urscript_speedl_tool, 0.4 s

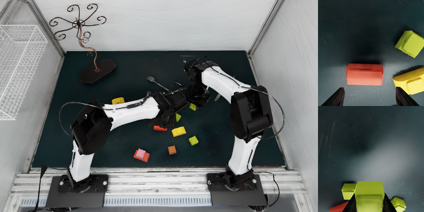R 157 773 448, 0 100 -1, 83 0 -56, 31. L 7 800 367, 1 98 20, 100 0 -8, 73. Camera 861, -1 87 50, 100 1 0

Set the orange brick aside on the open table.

speedl(in_tool([0.000, 0.000, 0.000, 0.00, 0.00, 0.00]), a=5) # right
rq_move(255) # right
speedl(in_tool([-0.167, 0.083, 0.002, 0.05, -0.33, -0.52]), a=5) # left
rq_move(109) # left
